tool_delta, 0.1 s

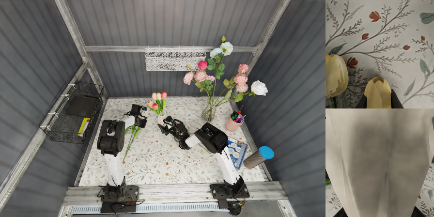R -4 811 539, -70 10 70, 71 0 71, 61. L -152 866 569, 19 88 44, 92 0 -39, 24. Camera 887, 0 77 64, 100 0 0

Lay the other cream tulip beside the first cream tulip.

R500500500500500500495 L497502501500499501494
